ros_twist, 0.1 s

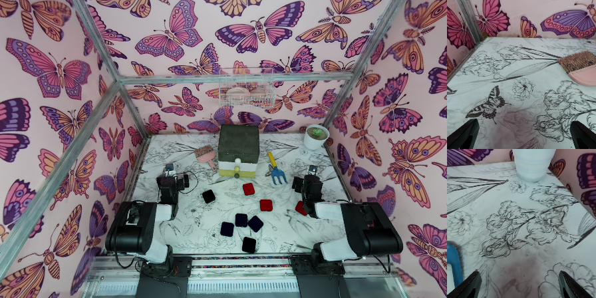R 356 -347 67, 80 -31 -51, -33 -94 6, 80. L 385 318 95, 92 16 -37, 14 -99 -6, 92. Camera -105 61 898, 63 0 -78, -1 -100 -2

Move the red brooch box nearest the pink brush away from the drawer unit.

right_twist: {linear: {x: -0.012, y: 0.134, z: 0.013}, angular: {x: 0.04, y: 0.21, z: 0.23}}
right_gripper: {position: 0.079}
left_twist: {linear: {x: 0.000, y: 0.000, z: 0.000}, angular: {x: 0.00, y: 0.00, z: 0.00}}
left_gripper: {position: 0.092}
